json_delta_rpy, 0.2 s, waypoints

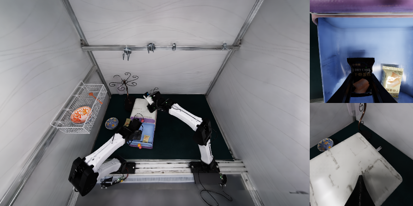R 403 107 240, 51 52 -68, 71 -70 0, 0. L 212 201 118, 38 -7 -92, -16 -99 1, 36. Camera -111 63 903, 64 -1 -77, -1 -100 0

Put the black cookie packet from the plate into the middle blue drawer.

{"right": {"position": {"x": 0.8, "y": 0.1, "z": -8.8}, "rotation": {"roll": -0.9, "pitch": 0.7, "yaw": -0.2}}, "left": {"position": {"x": 1.9, "y": 2.5, "z": -19.0}, "rotation": {"roll": 0.3, "pitch": -0.8, "yaw": 1.5}, "grip": 0.36}}
